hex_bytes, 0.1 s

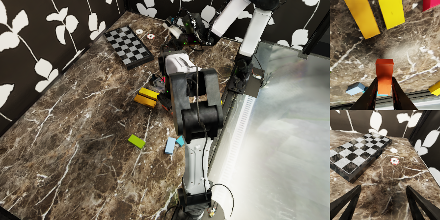R 13 679 852, -73 48 48, 50 -11 86, 93. L 30 690 474, 1 100 -1, 73 0 69, 28. Camera 740, 0 83 56, 100 0 0

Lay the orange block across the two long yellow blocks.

8008008008008008000008D97B47EC80180B9BDD38
